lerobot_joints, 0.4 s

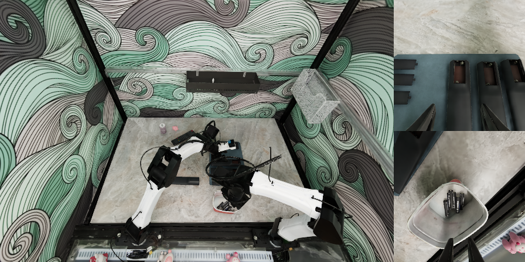R joints 58 84 65 -73 1 108, 126 -103 128, 1 -3 -100, -76 -64 1, 18. L joints -37 134 106 -31 35 43, 386 -110 80, -1 -73 -68, -100 1 0, 53. Camera -119 64 901, 64 -1 -77, 1 -100 2
{"right_j1.pos": 58.1, "right_j2.pos": 84.1, "right_j3.pos": 65.4, "right_j4.pos": -72.6, "right_j5.pos": 0.8, "right_j6.pos": 108.0, "right_grip.pos": 19, "left_j1.pos": -36.5, "left_j2.pos": 134.0, "left_j3.pos": 106.3, "left_j4.pos": -30.7, "left_j5.pos": 35.3, "left_j6.pos": 43.2, "left_grip.pos": 55}

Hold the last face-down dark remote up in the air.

{"right_j1.pos": 58.1, "right_j2.pos": 84.1, "right_j3.pos": 65.4, "right_j4.pos": -72.6, "right_j5.pos": 0.8, "right_j6.pos": 108.0, "right_grip.pos": 19, "left_j1.pos": -30.9, "left_j2.pos": 119.4, "left_j3.pos": 83.1, "left_j4.pos": -22.4, "left_j5.pos": 41.6, "left_j6.pos": 47.1, "left_grip.pos": 54}
